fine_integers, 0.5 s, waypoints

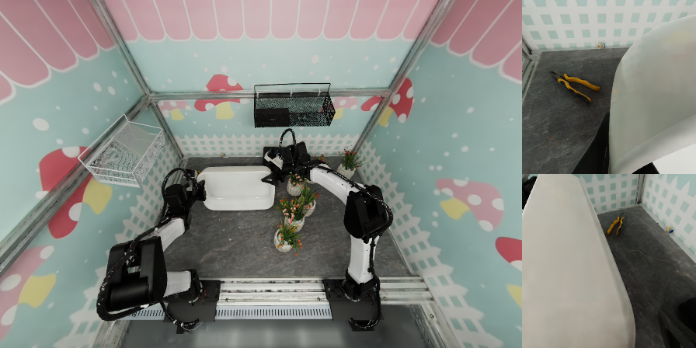R 447 17 193, 20 86 -46, 97 -25 -7, 91. L 412 322 164, 94 -17 -30, -17 -99 4, 5. Camera -56 44 796, 63 0 -77, -1 -100 0
44655,1660,19318,-17915,-13253,-10224,9110,41190,32196,16351,24253,-1738,17794,503

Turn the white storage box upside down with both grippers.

42893,1602,19673,-16426,-14576,-6571,9180,41128,32146,16335,24298,-1999,17847,0
